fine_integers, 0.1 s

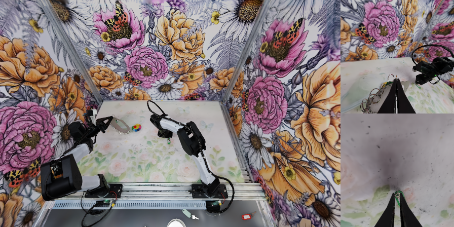R 349 -61 28, 17 -19 -97, -24 -96 15, 10. L 351 289 241, 77 -64 -1, -59 -72 37, 2. Camera -149 -83 875, 65 1 -76, 0 -100 0
34881,-6091,2757,29374,-3374,2883,1049,35120,28938,24138,18069,-2877,15631,180

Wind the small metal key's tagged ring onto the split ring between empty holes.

34881,-6091,2757,29374,-3374,2883,0,35120,28940,24154,18069,-2877,15631,0
